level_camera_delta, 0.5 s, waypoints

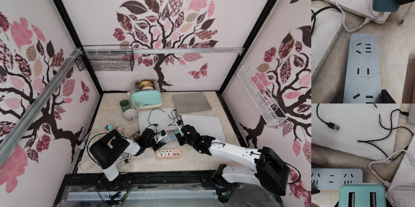R 151 774 381, -32 71 62, 89 0 46, 41. L 46 848 366, 72 58 37, 45 1 -89, 43. Camera 877, 0 77 64, 100 1 0

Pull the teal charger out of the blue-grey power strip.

R570491468459510478459 L498496498499500500513
